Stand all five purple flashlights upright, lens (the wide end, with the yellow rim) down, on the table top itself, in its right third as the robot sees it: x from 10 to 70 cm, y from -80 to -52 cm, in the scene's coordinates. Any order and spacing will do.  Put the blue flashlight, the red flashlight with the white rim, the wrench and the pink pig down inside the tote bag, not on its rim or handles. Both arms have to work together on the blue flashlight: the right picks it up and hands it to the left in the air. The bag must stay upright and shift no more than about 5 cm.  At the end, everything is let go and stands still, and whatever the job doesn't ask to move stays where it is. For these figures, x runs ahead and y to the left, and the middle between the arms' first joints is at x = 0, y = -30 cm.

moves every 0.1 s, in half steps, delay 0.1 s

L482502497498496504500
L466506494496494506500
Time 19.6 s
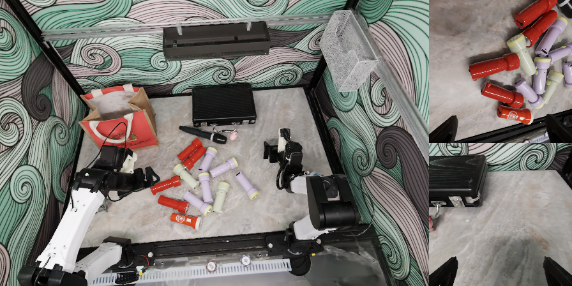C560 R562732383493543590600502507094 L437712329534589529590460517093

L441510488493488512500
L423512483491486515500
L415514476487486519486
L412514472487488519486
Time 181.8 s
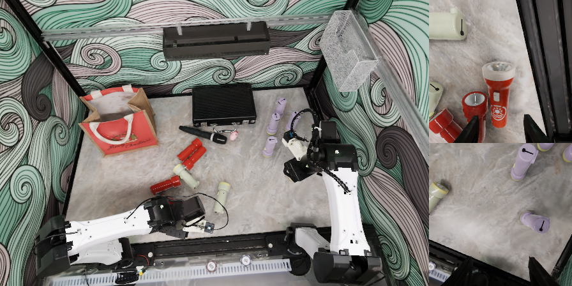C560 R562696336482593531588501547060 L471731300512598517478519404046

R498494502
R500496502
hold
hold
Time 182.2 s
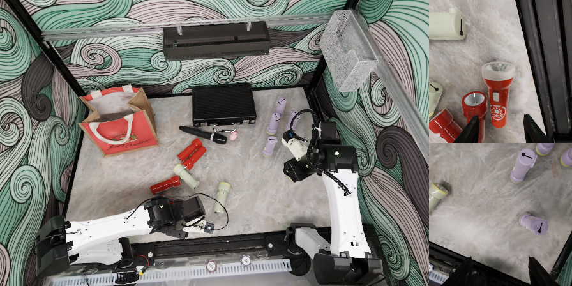C560 R562696336482593533588500548060 L471731300512598517478519404046

hold
L502514504
L503528508
L505546512
L509552515
L513536515502500494500
L517526517503500492500
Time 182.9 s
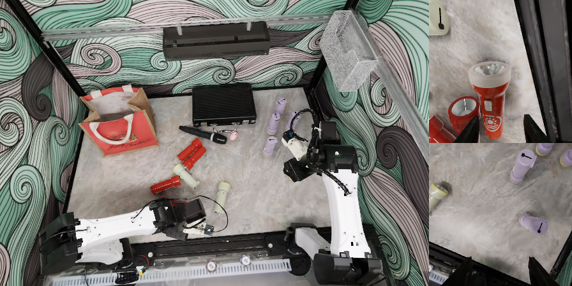C560 R562696336482593533588500548060 L469738299508598515476517404046

L519522517503500490500
L515526515503498492500
L511528513502498494500
L513516513502498494500
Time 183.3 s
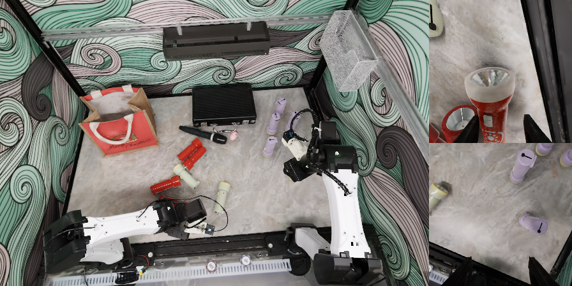C560 R562696336482593533588500548060 L470742301510598516477518404046

L509516511
L505518508
L505516508
L505516508
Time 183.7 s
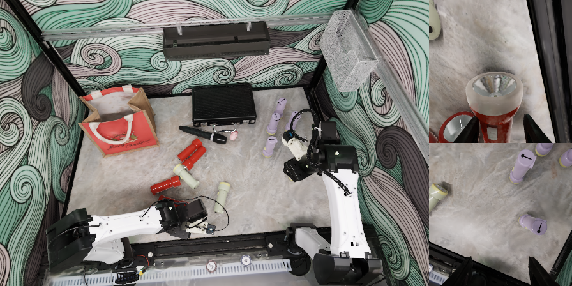C560 R562696336482593533588500548060 L471745301510598516477518404046

L507516511
L507516511
L507512511
L507506509
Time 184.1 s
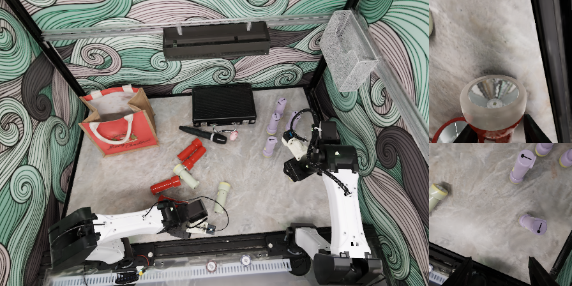C560 R562696336482593533588500548060 L471747302510598516477518404046

L507502509
L506502506
L504502506
L504502506
